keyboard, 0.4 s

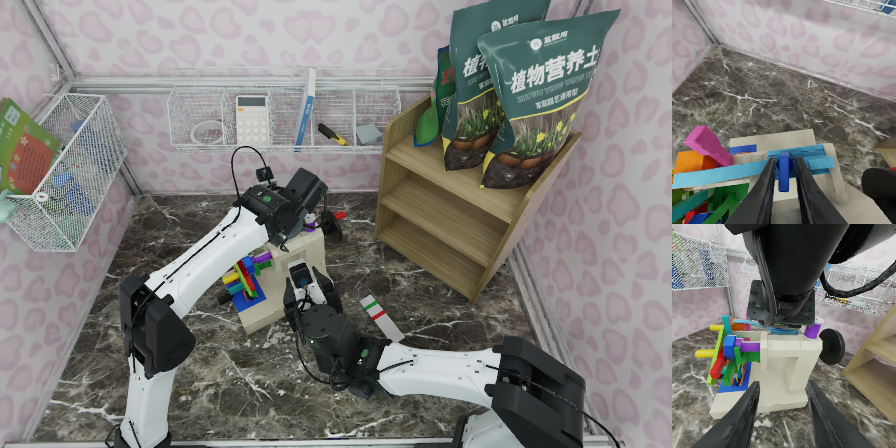R -73 648 405, -35 14 93, 92 -11 37, 49. L -144 656 559, -28 72 64, 92 0 40, 19. Camera 879, -1 77 64, 100 1 0

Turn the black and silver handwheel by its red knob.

R> x1
